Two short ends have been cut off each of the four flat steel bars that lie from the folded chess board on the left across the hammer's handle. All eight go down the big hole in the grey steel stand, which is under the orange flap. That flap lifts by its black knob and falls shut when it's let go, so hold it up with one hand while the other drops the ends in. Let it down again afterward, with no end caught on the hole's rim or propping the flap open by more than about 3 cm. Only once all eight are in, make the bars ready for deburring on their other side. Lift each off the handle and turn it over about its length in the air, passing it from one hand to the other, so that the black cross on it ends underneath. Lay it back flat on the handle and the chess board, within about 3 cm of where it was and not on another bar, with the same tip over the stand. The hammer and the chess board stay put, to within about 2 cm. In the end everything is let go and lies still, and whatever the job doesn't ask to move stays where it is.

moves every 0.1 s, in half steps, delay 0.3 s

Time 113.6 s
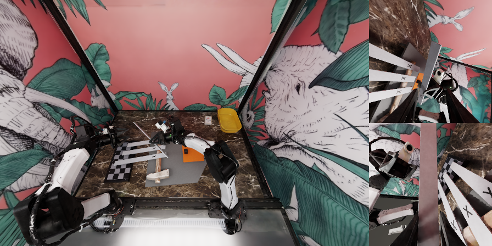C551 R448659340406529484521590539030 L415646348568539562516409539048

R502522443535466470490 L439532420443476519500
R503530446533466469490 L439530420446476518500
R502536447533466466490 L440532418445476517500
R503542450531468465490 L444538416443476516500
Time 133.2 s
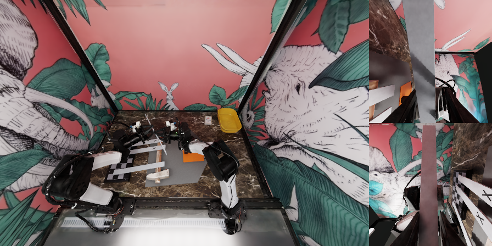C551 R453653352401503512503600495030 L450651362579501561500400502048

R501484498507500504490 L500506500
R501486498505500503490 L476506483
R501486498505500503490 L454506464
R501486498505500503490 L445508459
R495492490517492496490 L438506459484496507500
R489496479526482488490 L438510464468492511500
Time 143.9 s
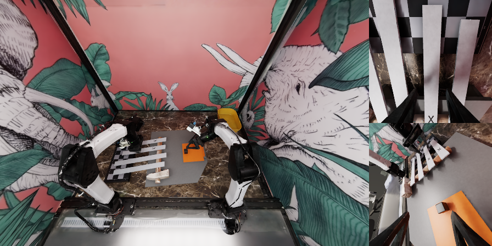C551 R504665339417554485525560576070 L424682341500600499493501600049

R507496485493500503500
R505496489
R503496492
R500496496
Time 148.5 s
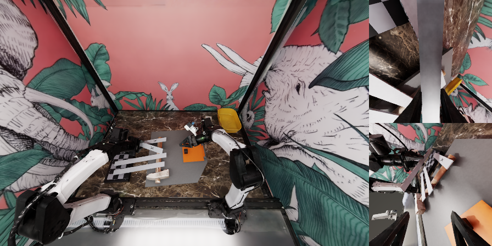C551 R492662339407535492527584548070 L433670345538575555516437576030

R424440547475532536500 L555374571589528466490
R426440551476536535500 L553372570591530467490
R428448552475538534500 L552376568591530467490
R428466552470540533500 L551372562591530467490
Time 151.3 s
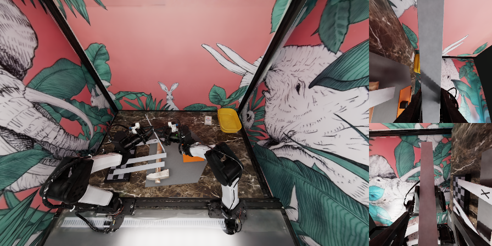C551 R454653352403503524502600495070 L450651362573501568500400502030

R500494500 L502508501
L502508501
R499504497 L500506500
R499504497 L500506500
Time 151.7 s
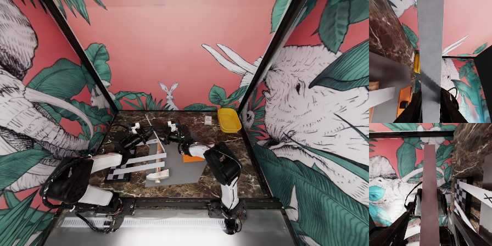C551 R453651353403501526501600498070 L450652362573501568500400502030

R501504498 L500504500
R501504498
R500504500
R501504498
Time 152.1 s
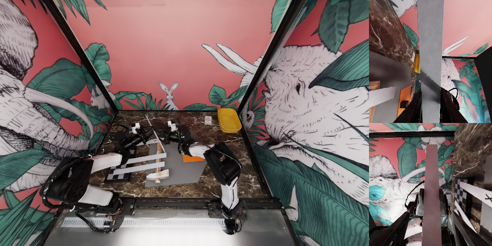C551 R453651353403501526500600498070 L450652362573502568500400503030

R501504498
R501504498
R498506499499500497474
R498506499499500497474
R498506499499500497460
R498506499499500497460
R499502497500500500468 L500504500
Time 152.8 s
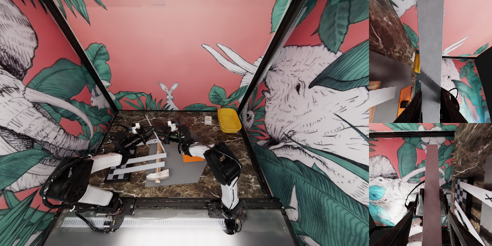C551 R453651353403501526500600498052 L450652362573502568500400503030

R499498497502500501471 L500504500
R499498497502500501471 L500504500
R499498497502500501471 L500504500
L500504500499500502520
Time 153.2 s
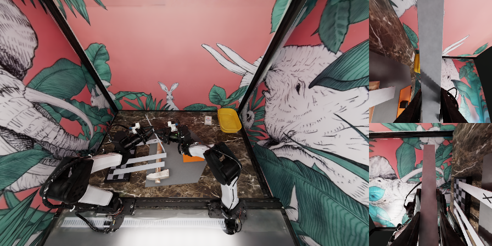C551 R453652353403502526501600497030 L450652362573501568499400502030

L500504500499500502520
L500504500499500502519
R503490499 L501508498
R503486499 L501508498
R502486501 L501508498
R503486502 L500508500
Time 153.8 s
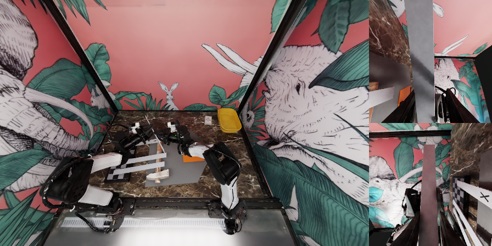C551 R453654352403504525503600496030 L450651362573501568499400502049

R502486501 L478506479
R502486501 L455506458
R502486501 L451508451
R498492496515492495490 L446504455485494505500
R491496492525484487490 L445506464468490511500
R485502486534476479490 L434514466454486514500
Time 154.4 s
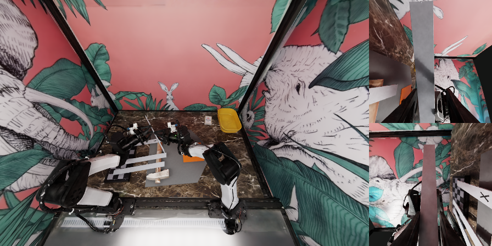C551 R453654352403503525502600496030 L445651360572501569500400501049

R479504485538470477490 L427524469445484517500
R477504484542468474490 L427538474437484518500
R477510484540466473490 L429552470431484516500
R480522483538466469490 L429558466429482515500
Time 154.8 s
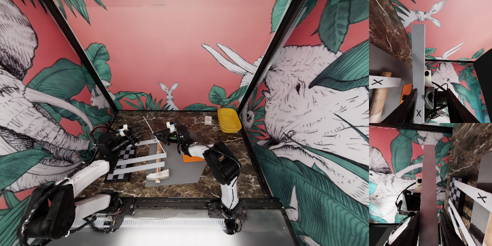C551 R452655351402507520508599507030 L435645355567508574504400507049

R481528481536466468490 L430556461429482515500
R484534481534466467490 L426550459432482515500
R484538476533466469490 L424548460434482516500
R484538473532464468490 L424554460434480516500
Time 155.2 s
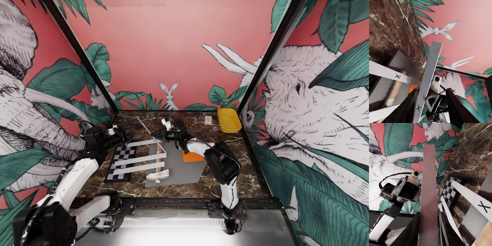C551 R449654350401514509517594531030 L422645354556531576510405531049

R482536468532462468490 L425556458432480515500
R483536466530462467490 L425554458434480516500
R487534464530462467490 L424550460436480517500
R492536464530462467490 L425550458437480515500
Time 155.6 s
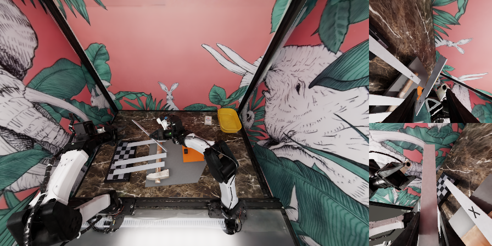C551 R446657350404527502524582551030 L409645352545554572512417554049

R494538468528464466490 L423550457437478515500
R496540469528466466490 L423554457437478515500
R498542468527466465490 L425556458437478515500
R500540465527466465490 L436568458437478515500
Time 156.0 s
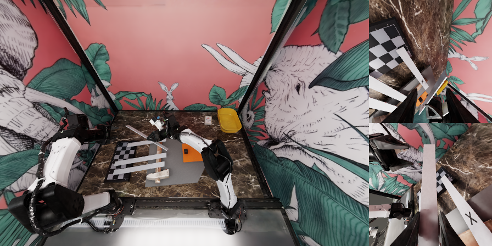C551 R443659348409541494525566571030 L396648351532573560512434574049

R500538465527466465490 L446578457436476517500
R502538466525466466490 L467562458450482512500
R504538467524466465490 L483540463465486507500
R506538468524468465490 L494520468479490503500
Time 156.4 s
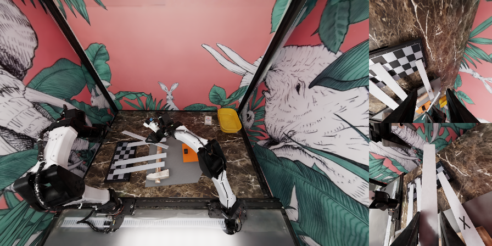C551 R440663347417555492522546586030 L384654350520588543508455589049

R508540468523468463490 L501512475484494499500
R511540467523468463490 L505510477487494499500
R510538469523468463490 L506510478487496499500
R512540470523470463490 L504508482488496497500
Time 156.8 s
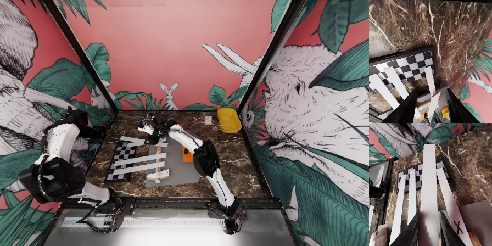C551 R438666346426567493514525596030 L381659348514593533506466594049

R515540472523470463490 L503506488492498497500
R515544472512478470490 L503504492
R517544473500486477490 L501504498
R516542474492494483490 L500504500
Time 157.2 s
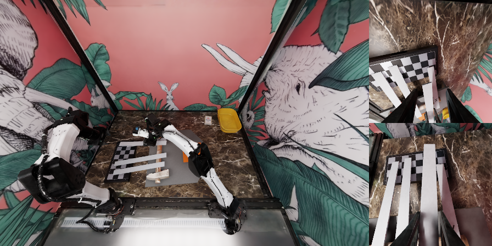C551 R435670345437578498502504600030 L381660345514595529504470595049

R514538478488498488490 L501504503
R510538476486498489490
R507540474485498491490
R505538473486498492490
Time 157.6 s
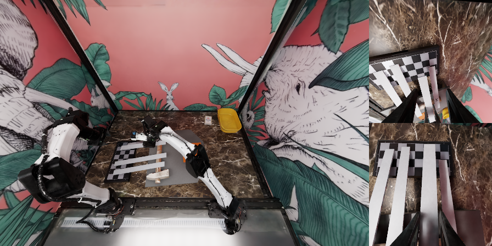C551 R435673345443582501495495600030 L381660345514595528503471596049

R503536472485498493490
R507532474485498493490
R509520475485498493490
R508514476485498493490
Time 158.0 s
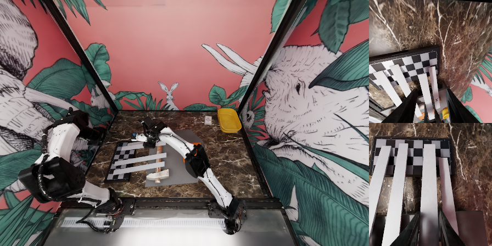C551 R434677345444583501495495600030 L381660345514595528503472596049

R510514476485498493490
R510514476485498493490
R509510477487498494490
R508506479488498497490
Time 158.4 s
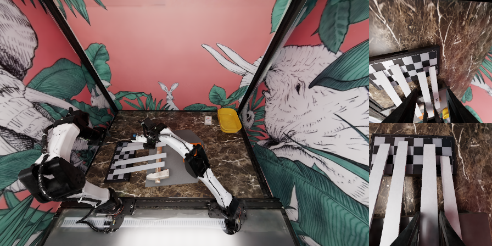C551 R434678344445583501495495600030 L381660345514595528503472596049

R503502483489498498490
R500498488493500500490
R500496493
R500498496
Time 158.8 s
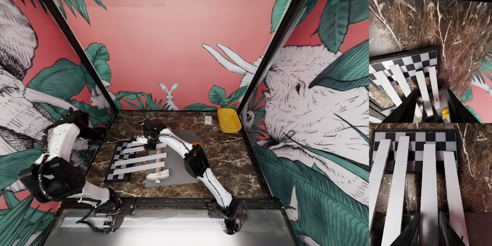C551 R435680343447585498494499600030 L381660345514595528503472596049

hold
hold
hold
R498510499
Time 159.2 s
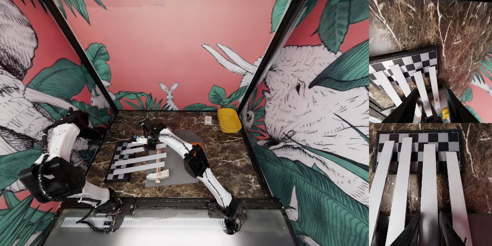C551 R435680341447584495494502600030 L381660345514595528503472596049

R496520500
R493526500
R487524502
R485522505
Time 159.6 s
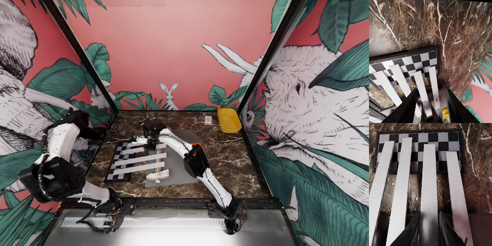C551 R435681341447585495494502600030 L381660345514595528503472596049

R487522506
R489526507
R491530506
R494530506
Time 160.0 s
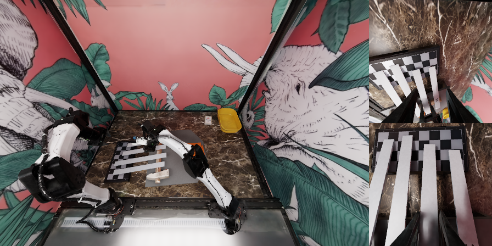C551 R434682340447584495494502600030 L381661345514595528503472596049

R497526505
R497524505501500498514
R497520505501500498510
R497518505503500499509
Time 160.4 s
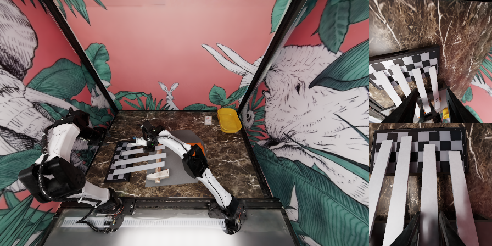C551 R433683340446584495494502600030 L381661345514595528503472596049

R502522504
R509526501500500493500
R510526499498500492500
R524498499498500492500
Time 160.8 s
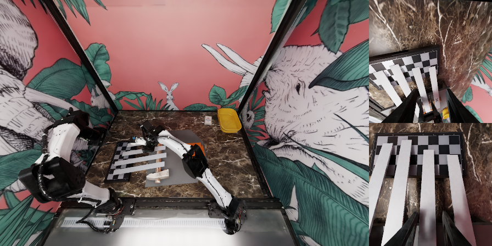C551 R432683341444583496494501600040 L381661345514595528503472596049

R538470500498500492500
R539456501499500494500
R554436500494506501500 L527506505493496503500
R570416508491512511500 L555512513487494506500
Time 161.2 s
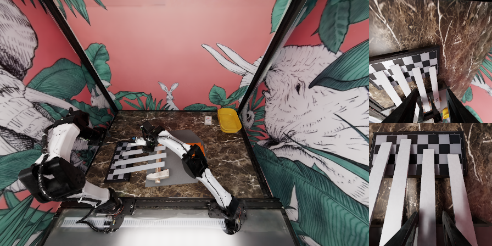C551 R433684341445584495493502600040 L381661345514595528503472596049

R579402509487516518500 L572518516484494507500
R580392507486520527500 L572522516481488507500
R573396503486520531500 L565520517482484510500
R569410495487518529500 L558516517483482513500
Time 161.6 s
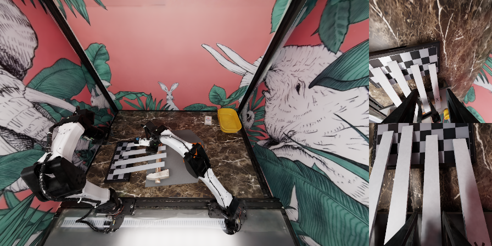C551 R440684339449585491496509600040 L388662346514596524506475597049

R566418496487518529531 L559514522484482514500
R569426495484518530531 L560512521484480514500
R570430494485518528517 L558514517483480513500
R574430494485518528500 L559520515483480513500
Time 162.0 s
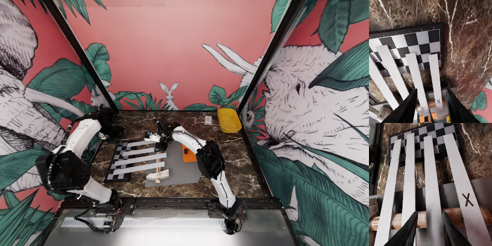C551 R454676339441580489506519598047 L402667349510598514505485599049

R575432492487518529500 L557524514481482512500
R572434490487516529500 L555524513483482513500
R576438488487518529500 L550536510486486510500
R577442486484518530500 L542546507493488507500
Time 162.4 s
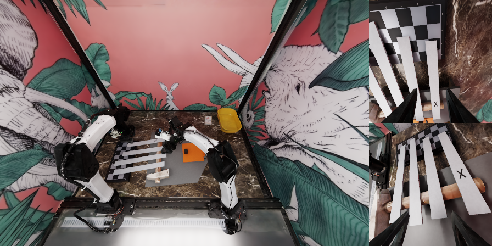C551 R467673338433573487515530594070 L414671353505600506502494600049

R573446484485516528500 L535550508497490505500
R575448485485516528500 L519534507500492504500
R573450484486514527500 L503518507500492504500
R571454480487514525500 L493504503501494503500
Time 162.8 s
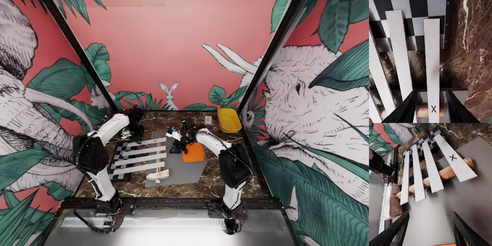C551 R480671336425565488522542588070 L425678355502600499499501600049

R548456483492508521500 L492500502
R540460478493506519500 L491500499
R535462477494504517500 L490500496
R538464477495504516500 L490500496
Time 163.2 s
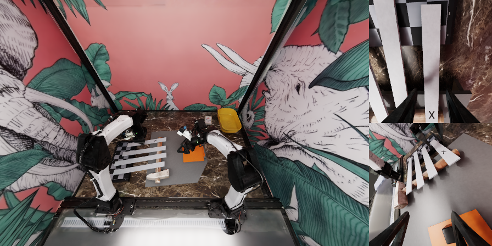C551 R492669336418557490527552581070 L427682356501600499497501600049

R537464483496504514500 L492500497
R529464483499502513500 L493500496
R524466480498502511500 L495500497
R524468480498502511500 L496500495
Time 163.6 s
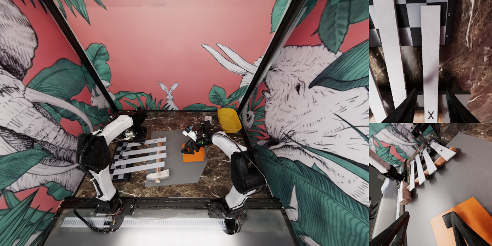C551 R498668335415552491527558577070 L427682356501600500496500600049

R523468481498502511500 L498500496
R522468483500502512500
R519470484501502510500
R512470484502500508500
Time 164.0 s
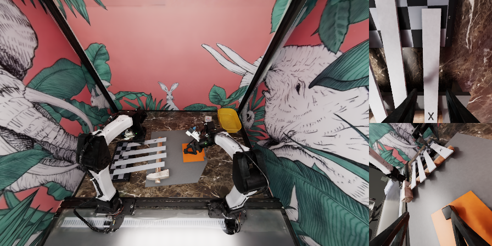C551 R501668334413549491527561574070 L426682356500600499495501600049

R508468486503500507500
R506466487503500507500
R506468487503500507500
R505468489503500507500
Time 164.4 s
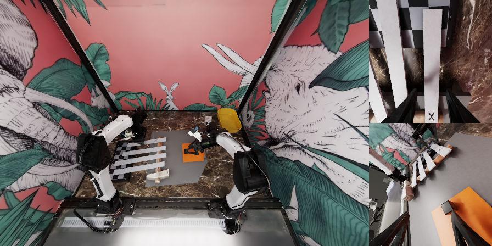C551 R503668334412548492527563573070 L426682356500600499495501600049

R505468489503500507500
R504472490504500505500
R501484494
R502494497
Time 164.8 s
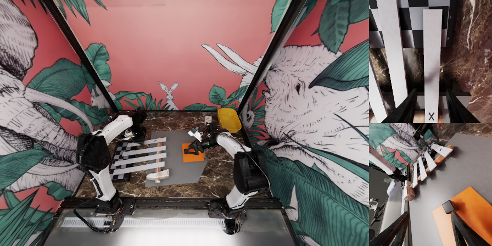C551 R504667333412547492527563573070 L426682356500600499495501600049

hold
R502504501
hold
hold
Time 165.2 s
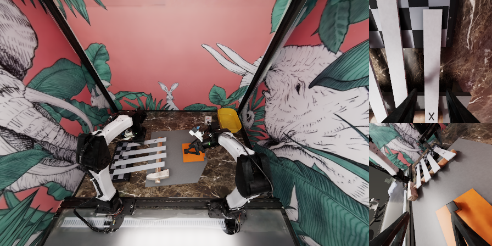C551 R504664332411545492525562574070 L426682356500600499495501600049

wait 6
L502512501
L500524500
L501534503
L502536508
L504530512
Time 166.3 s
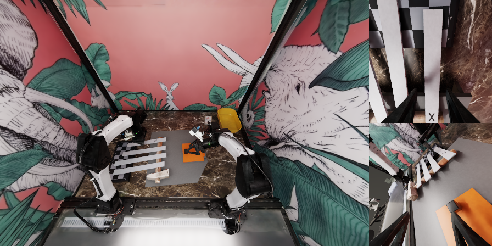C551 R504664332411545492525562574070 L426683355500600498495502600049

L503526514
L503516514504500500490
L503510511504500500490
L502506508504500500494
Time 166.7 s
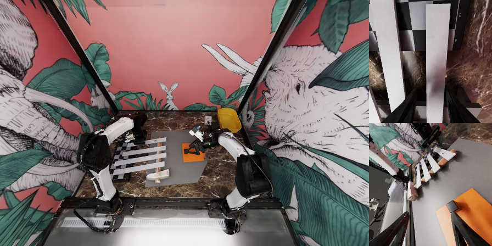C551 R504663332411545492525562574070 L426688354500600497495503600049

L501504506
L501502506
L501500506
L501500506502500501460
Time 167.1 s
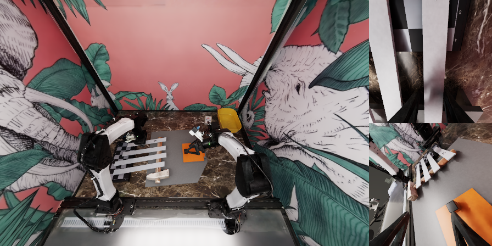C551 R504664332411545492525562574070 L426689355500600498495502600040

L501500506502500501460
L502500501500500500471
L502500501500500500470
L502500501500500500470
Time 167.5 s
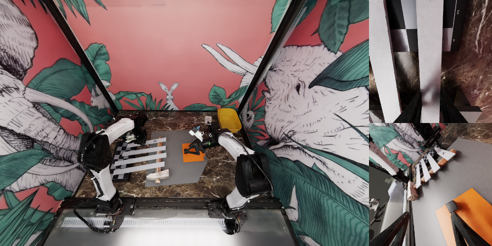C551 R504664332411545492525562574070 L426689356500600499495501600030

L502470501
L502440501
L502418501
L505414503516506493490
L504428498529514487490
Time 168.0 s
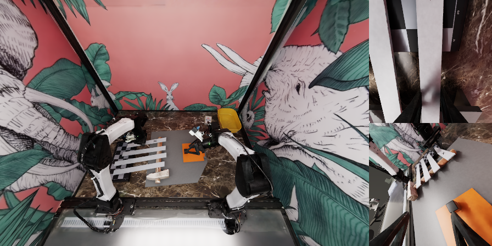C551 R504664332411545492525562574070 L426689356499600498495502600030

L505434491539520482490
L510426504551524478490
L517420522559524473490
L522422533565524472490
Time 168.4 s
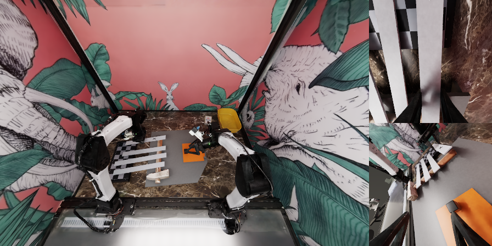C551 R504664332411545492525562574070 L425681354501600503499497600030

L527426536565526472490
L532426536565528472490
R480492506490508508500 L535422543567528471490
R460482515478518517500 L538416545570528470490
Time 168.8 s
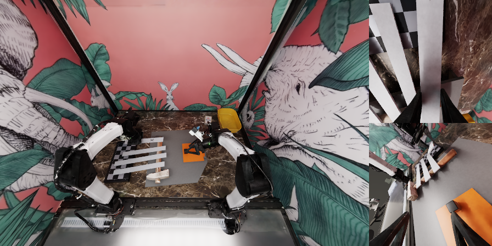C551 R504664332411545492525562574070 L425675352509597521506478597030

R442474521471524524500 L542412547573528470490
R431458523469528530500 L546408547573530470490
R429440531472530534500 L548404548576530469490
R429426538475532536500 L549400549578530468490
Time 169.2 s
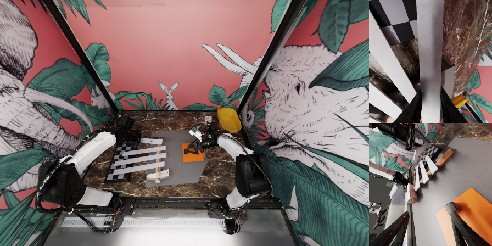C551 R502666333410543494529568567070 L428673352522589539512458590030

R429418543476532539500 L552398549580530470490
R428418540476532539500 L554392550583530469490
R430420541479532538500 L557386549584530467490
R432424545480534537500 L556380546587530467490
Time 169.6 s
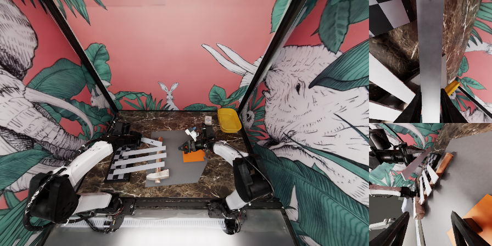C551 R492666335406533501530583547070 L432671353535577554515439578030

R433432548478536536500 L557374545588532468490
R435442549473538535500 L556370542593532468490
R436446547472540534500 L557368537594532469490
R438448546472540534500 L556374535593532468490
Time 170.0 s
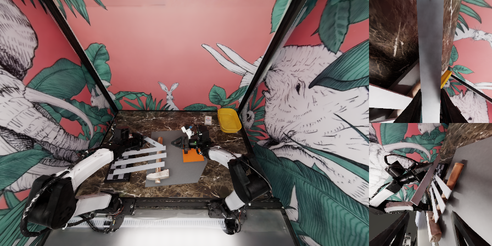C551 R479659339402519511521594527070 L438670356550557565514421560030

R440448548473540535500 L558378529592532470490
R441448550475540536500 L559372522593532468490
R460444546486534531500 L548370513582526473490
R464438543499524525500 L535368505569520479490
